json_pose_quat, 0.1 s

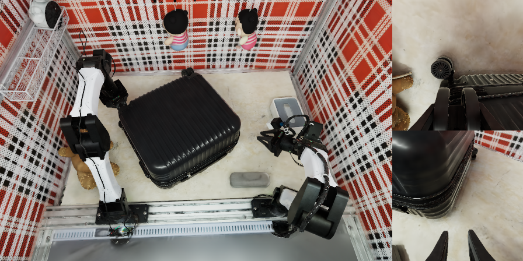R 256 -261 139, 58 69 -44, 76 -65 -2, 26. L 420 322 183, 15 -4 -99, 54 -83 12, 45. Camera -166 17 930, 50 -1 -86, -4 -100 -1
{"right": {"position": [0.256, -0.261, 0.139], "rotation": [0.230, -0.773, -0.347, -0.478], "gripper": 0.026}, "left": {"position": [0.420, 0.322, 0.183], "rotation": [0.043, 0.955, 0.286, 0.065], "gripper": 0.045}}

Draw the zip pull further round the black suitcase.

{"right": {"rotation": [0.231, -0.773, -0.347, -0.478], "gripper": 0.027}, "left": {"position": [0.361, 0.349, 0.166], "rotation": [0.021, 0.911, 0.412, 0.020], "gripper": 0.000}}
